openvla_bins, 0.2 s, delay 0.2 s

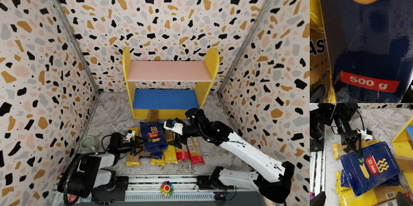R 74 162 664, -75 26 61, 18 -80 57, 94. L -69 265 814, 93 -4 37, 23 -72 -66, 95. Camera 880, 1 -65 -76

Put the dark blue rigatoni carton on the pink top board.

129 129 129 115 125 154 254 138 127 132 128 129 128 255
